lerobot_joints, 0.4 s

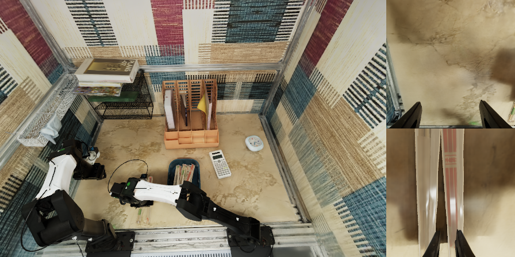R joints 74 149 134 -74 11 73, 166 170 14, 17 -4 -99, 1 -100 4, 21. L joints 23 83 66 -65 4 23, 254 401 129, 13 0 -99, 0 -100 0, 70. Camera -112 -59 915, 63 -1 -77, -3 -100 -1
{"right_j1.pos": 74.4, "right_j2.pos": 149.2, "right_j3.pos": 133.8, "right_j4.pos": -74.2, "right_j5.pos": 10.7, "right_j6.pos": 73.3, "right_grip.pos": 23, "left_j1.pos": 22.6, "left_j2.pos": 82.5, "left_j3.pos": 65.6, "left_j4.pos": -65.3, "left_j5.pos": 3.6, "left_j6.pos": 23.2, "left_grip.pos": 77}

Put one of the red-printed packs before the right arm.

{"right_j1.pos": 74.3, "right_j2.pos": 149.5, "right_j3.pos": 134.7, "right_j4.pos": -75.5, "right_j5.pos": 10.7, "right_j6.pos": 73.3, "right_grip.pos": 19, "left_j1.pos": 22.6, "left_j2.pos": 82.5, "left_j3.pos": 65.6, "left_j4.pos": -65.3, "left_j5.pos": 3.6, "left_j6.pos": 23.2, "left_grip.pos": 76}
